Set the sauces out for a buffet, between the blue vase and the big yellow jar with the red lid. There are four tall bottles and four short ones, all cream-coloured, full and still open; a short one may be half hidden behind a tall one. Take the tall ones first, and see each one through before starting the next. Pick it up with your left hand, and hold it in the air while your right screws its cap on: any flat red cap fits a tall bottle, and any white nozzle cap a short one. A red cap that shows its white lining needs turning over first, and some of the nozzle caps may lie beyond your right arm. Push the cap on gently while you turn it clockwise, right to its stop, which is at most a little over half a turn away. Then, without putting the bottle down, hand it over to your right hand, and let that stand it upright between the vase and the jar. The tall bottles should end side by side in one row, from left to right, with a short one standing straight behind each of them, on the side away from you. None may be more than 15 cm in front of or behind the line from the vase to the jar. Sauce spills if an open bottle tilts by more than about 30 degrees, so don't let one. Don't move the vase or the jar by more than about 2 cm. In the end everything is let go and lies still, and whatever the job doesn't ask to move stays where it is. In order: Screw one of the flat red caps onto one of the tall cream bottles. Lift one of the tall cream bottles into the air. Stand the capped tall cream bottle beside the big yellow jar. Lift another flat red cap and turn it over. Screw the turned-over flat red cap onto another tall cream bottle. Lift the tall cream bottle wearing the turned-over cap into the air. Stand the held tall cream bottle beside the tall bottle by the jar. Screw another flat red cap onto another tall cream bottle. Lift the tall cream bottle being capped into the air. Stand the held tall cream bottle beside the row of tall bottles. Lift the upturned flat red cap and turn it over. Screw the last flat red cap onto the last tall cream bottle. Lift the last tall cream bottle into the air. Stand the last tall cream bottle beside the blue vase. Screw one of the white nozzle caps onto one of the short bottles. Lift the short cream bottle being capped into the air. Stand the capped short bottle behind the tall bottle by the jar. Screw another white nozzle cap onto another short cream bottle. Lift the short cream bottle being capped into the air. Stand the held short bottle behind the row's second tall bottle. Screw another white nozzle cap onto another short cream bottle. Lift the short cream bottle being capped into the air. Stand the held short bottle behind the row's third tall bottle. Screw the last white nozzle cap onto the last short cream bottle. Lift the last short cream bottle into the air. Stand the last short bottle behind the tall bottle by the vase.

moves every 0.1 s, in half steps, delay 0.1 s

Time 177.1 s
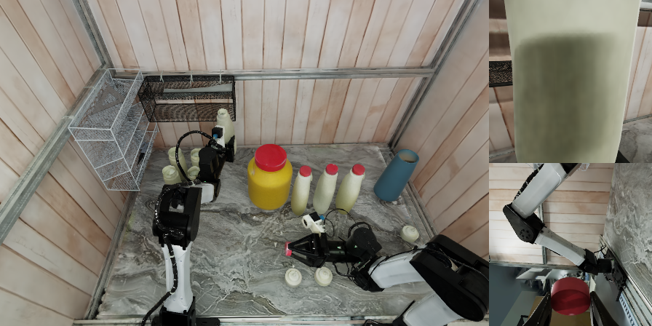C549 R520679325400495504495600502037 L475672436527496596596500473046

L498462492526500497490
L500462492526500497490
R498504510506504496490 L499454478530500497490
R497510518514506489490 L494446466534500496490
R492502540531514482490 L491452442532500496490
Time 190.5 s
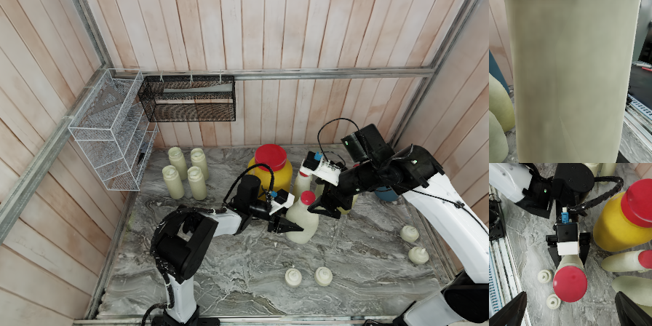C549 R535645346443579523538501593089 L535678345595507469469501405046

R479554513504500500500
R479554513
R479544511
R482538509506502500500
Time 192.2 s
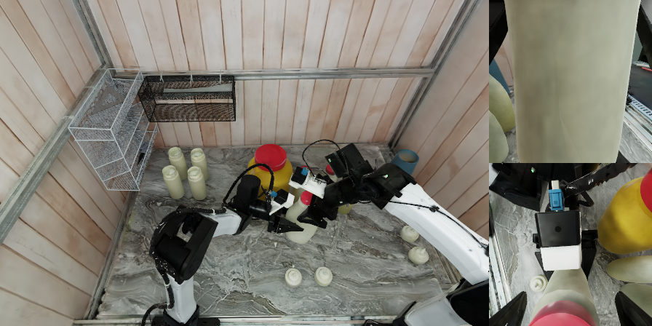C549 R531659348444579522537500593089 L535678345595507469469501405045

hold
hold
R500500500500500500460
R500500500500500500460
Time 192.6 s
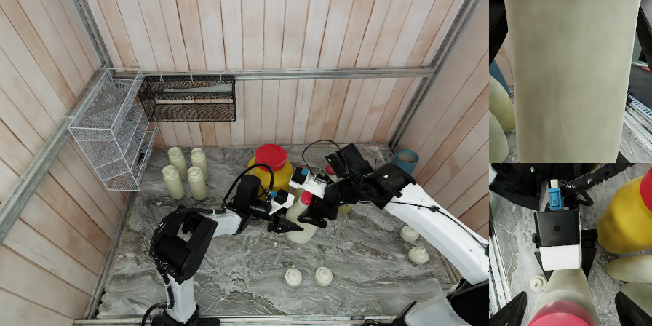C549 R531659348444580523537500593071 L535678345595507469469501405045

R500500500500500500460
R502500502500502500460
R504500504502502498460
R504500504502502500460
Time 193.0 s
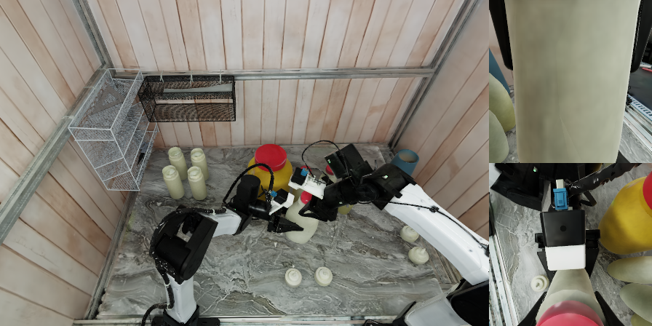C549 R531659347443579522537501593043 L535678345595507470470500405045

R504500504502502498460
R502500504500502498460
R502500502500500498460
R494478508508500506490 L498520500492500504490
R487454513515498513490 L498538500484498511490
R481432515523496521490 L496556500477496515490
R475408519529496527490 L496574498471494519490
R469392522534494532490 L494586496465492524540
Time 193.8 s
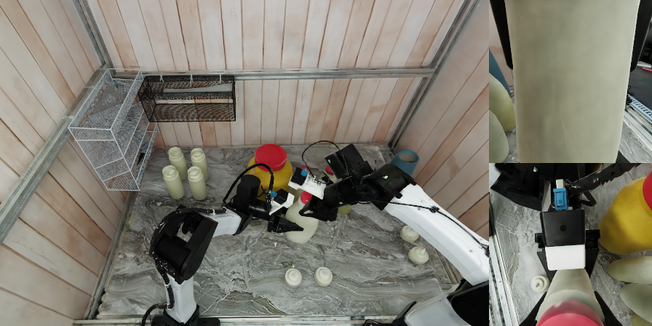C549 R531659347443579522537501593042 L535678345595507470470500405045

R467376522540492536490 L494598494461492528540
R463364526544492540490 L492606494457490530539
R455346526548490548490 L492620498450486536509
R475350515542490544490 L478618503452484536500
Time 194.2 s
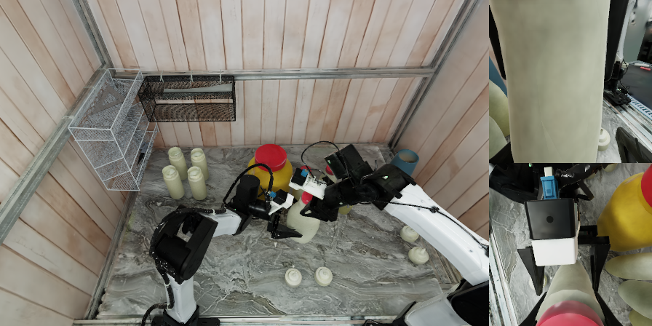C549 R532660347445581523538499592042 L535677344595505468468503405088

R496356504538492538490 L462614506454484534500
R535346514542506538490 L435614531458466534500
R571334525546520538490 L412608552460446534500
R604340535546536536490 L397614561462424538500
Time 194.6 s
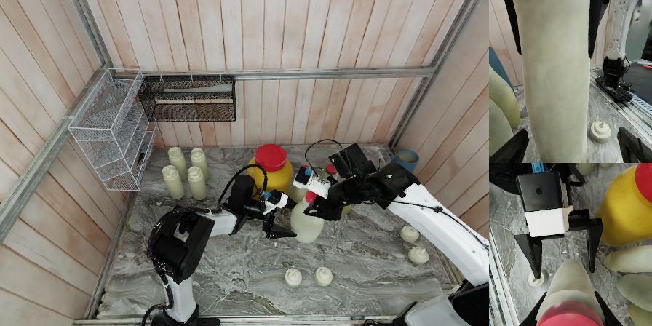C549 R537659348447581525542500591042 L529679347596506473473503404090

R622358540546548532490 L393622563464408538500
R628382540541554526490 L397632561464398538500
R628398538537558522490 L397640563462392536500
R626400548541562520490 L399646567457390532500
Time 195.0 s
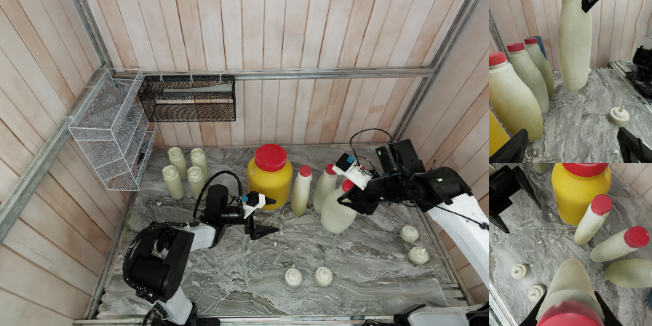C549 R565653352460580545571496570042 L512682354598511514513507401090

R629392560549564518490 L397650571457390530500
R634378576557566513490 L395648573457390526500
R640366587565566509490 L389646571457390524500
R628356616572560507490 L383636568461390520500
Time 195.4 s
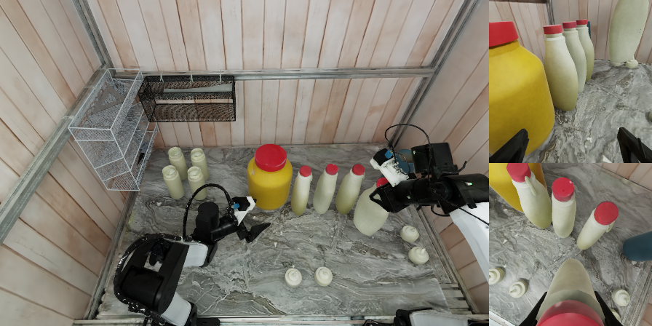C549 R589655355482582554593495537042 L502688363584514553553507415090

R615348645578552506490 L379630564463392518500
R573346683584534508490 L377628560463392514500
R540342710589520510490 L373632556463392512500
R511340724595508509490 L366636548463392512500
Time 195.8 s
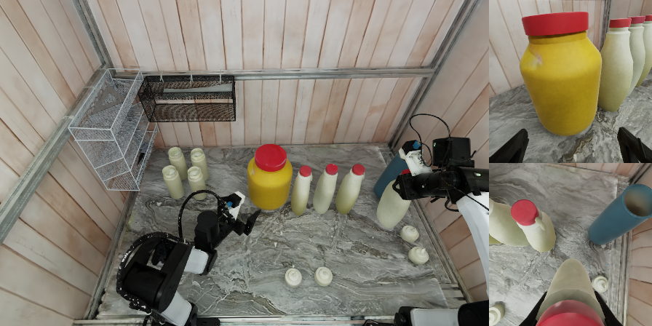C549 R606660368498582557599494511042 L491689373556510582582506443090

R497334724599502511490 L362636541464392510500
R491340693598498507490 L359634531466392510500
R488344663596494503490 L359632523468392510500
R486350621590492502490 L355624521472390507500
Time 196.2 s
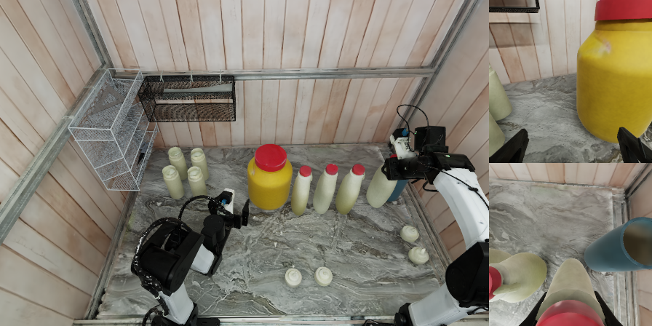C549 R607667387499578562600497506042 L481693380525509596597501474090

R484364593582492500490 L351616521478388505500
R484374579572492501490 L351620521478392505500
R483370571568490501490 L359624517478396505500
R483354573570490501490 L374628512474414507500
